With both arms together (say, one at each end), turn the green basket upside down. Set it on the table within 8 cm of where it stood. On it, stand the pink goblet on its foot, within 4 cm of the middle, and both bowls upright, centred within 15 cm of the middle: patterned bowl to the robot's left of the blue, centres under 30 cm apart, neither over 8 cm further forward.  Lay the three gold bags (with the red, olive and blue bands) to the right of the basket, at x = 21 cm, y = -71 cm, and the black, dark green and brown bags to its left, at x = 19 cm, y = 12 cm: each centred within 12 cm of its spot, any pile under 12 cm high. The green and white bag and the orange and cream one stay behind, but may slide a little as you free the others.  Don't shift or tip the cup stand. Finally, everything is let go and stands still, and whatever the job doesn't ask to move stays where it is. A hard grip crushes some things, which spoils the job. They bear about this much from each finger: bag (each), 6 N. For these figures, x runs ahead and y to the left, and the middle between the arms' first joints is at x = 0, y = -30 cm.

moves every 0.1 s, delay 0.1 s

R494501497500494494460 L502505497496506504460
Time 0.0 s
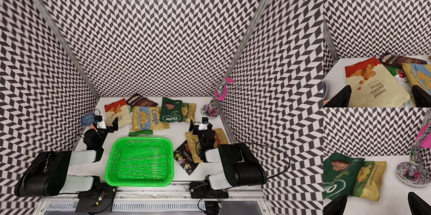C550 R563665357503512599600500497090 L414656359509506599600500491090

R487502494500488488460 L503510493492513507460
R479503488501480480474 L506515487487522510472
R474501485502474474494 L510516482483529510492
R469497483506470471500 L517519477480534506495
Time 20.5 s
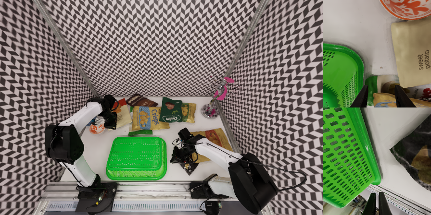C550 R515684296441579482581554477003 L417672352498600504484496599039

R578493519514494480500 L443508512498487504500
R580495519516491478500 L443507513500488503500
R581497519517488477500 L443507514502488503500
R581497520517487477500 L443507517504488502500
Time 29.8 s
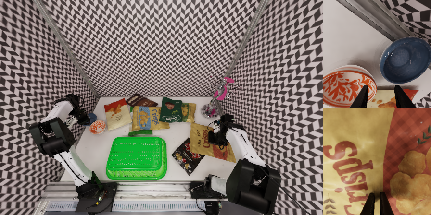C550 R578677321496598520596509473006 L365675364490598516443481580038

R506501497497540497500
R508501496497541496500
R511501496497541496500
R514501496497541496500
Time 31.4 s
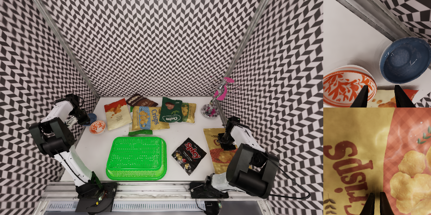C550 R598685316517598502502502400006 L365675364490598516443481580038

R508527497498503495500
R508517497498503495500
R508509496498503495500
R506508493497503496500
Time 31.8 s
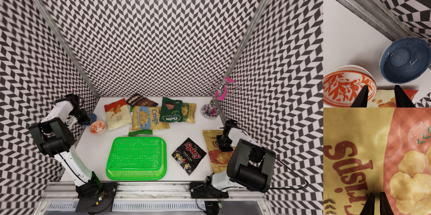C550 R598691317518598503501503400006 L365675364490598516443481580038

R505509490496503496500
R504509489495502496500
R503508490495502497500
R503505494497501498500
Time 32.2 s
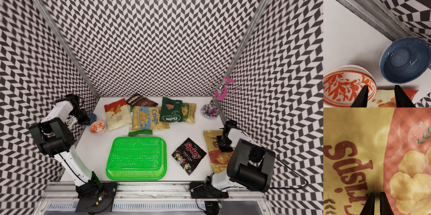C550 R599693316520598502500502400006 L365675364490598516443481580038

R502502497
hold
hold
hold
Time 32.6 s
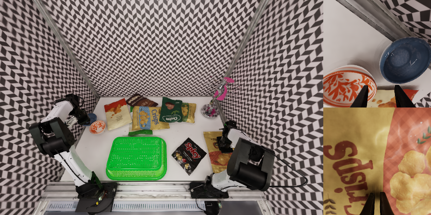C550 R600694315522598500499500400006 L365675364490598516443481580038

hold
R499499500500500501512
R499499500500500501512
R499499501500500500508
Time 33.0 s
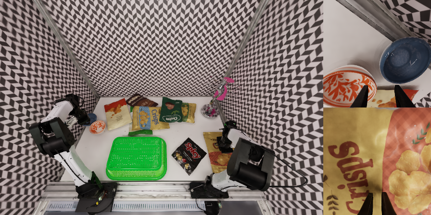C550 R600694315522597500499500400011 L365675364490598516443481580038

hold
hold
hold
R496487501
R494474501
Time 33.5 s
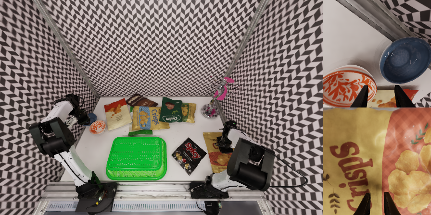C550 R600694315522598499499500400018 L365675364490598516443481580038

R493460501501499500500
R493450502502498499500
R496441497505492499500
R499436491506486498500
